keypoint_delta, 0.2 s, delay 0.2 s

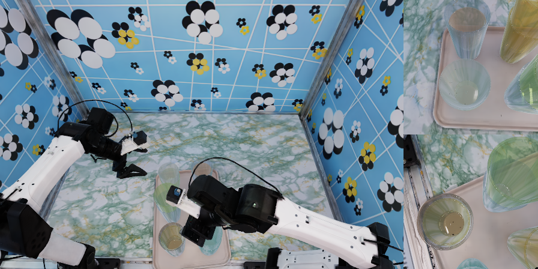R -38 636 230, -56 80 21, 35 0 94, 87. L -203 653 423, 71 70 8, 13 -2 -99, 89. Camera 889, -1 77 64, 100 1 0

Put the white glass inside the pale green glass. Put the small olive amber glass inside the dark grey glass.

done
